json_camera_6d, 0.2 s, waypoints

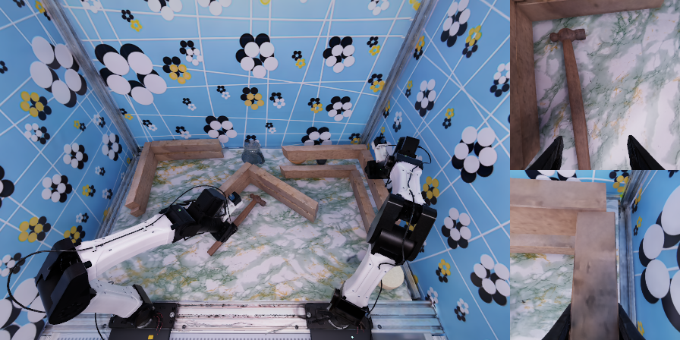R 453 -1 911, 2 1 100, 100 -5 -2, 35. L -89 187 812, 43 24 87, 69 54 -48, 61. Camera 882, -1 -64 -77
{"right": {"position": [0.453, -0.001, 0.911], "rotation": [-0.054, -0.998, 0.011, 0.998, -0.054, -0.020], "gripper": 0.035}, "left": {"position": [-0.089, 0.187, 0.812], "rotation": [0.584, -0.809, -0.068, 0.690, 0.539, -0.484], "gripper": 0.061}}

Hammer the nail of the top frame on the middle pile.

{"right": {"position": [0.452, -0.001, 0.911], "rotation": [-0.050, -0.999, 0.017, 0.998, -0.051, -0.023], "gripper": 0.000}, "left": {"position": [-0.082, 0.188, 0.820], "rotation": [0.597, -0.800, -0.052, 0.696, 0.549, -0.463], "gripper": 0.060}}
